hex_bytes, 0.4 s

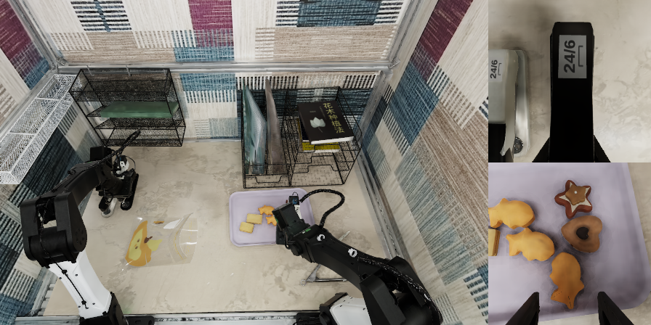R 139 848 398, 4 83 56, 100 -1 -7, 52. L -451 834 546, 0 94 33, 100 0 1, 28. Camera 909, -1 77 63, 100 2 0

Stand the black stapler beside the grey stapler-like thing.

78F80597E85A8AD78B6E57917FE92A7FF7F9800FFF
